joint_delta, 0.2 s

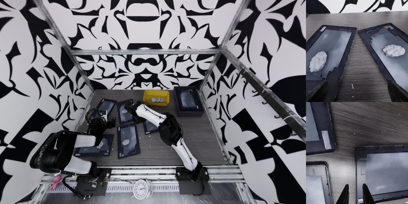R joints 49 136 122 -72 13 33, 345 26 57, 19 -10 -98, 23 -96 14, 23. L joints -2 90 19 45 0 1, 374 295 52, 88 -3 -47, -4 -100 -2, 94. Camera -49 -55 801, 62 -1 -78, -1 -100 1

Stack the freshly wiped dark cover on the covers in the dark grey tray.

R503510499453490510499
